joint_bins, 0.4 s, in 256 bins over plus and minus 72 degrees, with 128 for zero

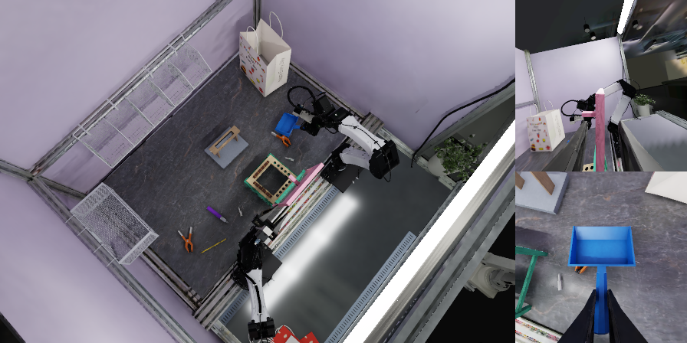R joints -10 55 37 -46 -18 -19, 229 -293 107, 47 23 -85, 24 -96 -13, 14. L joints -38 15 10 46 48 -20, 42 105 349, -8 -90 42, -98 -1 -20, 38. Camera -11 290 1498, 18 -20 -96, -74 -67 0

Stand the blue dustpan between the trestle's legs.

176 147 142 138 146 178 0 128 128 128 128 128 128 109
